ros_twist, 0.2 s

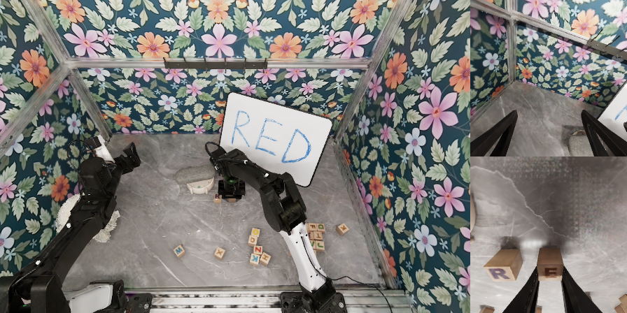R 368 -49 29, -2 -1 -100, 0 -100 1, 29. L 410 323 282, 98 11 -15, 15 -95 29, 93. Camera -117 -56 895, 63 -1 -78, -1 -100 0

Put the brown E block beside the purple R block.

right_twist: {linear: {x: 0.000, y: -0.002, z: -0.001}, angular: {x: 0.00, y: 0.00, z: 0.00}}
right_gripper: {position: 0.000}
left_twist: {linear: {x: 0.000, y: 0.000, z: 0.000}, angular: {x: 0.00, y: 0.00, z: 0.00}}
left_gripper: {position: 0.093}
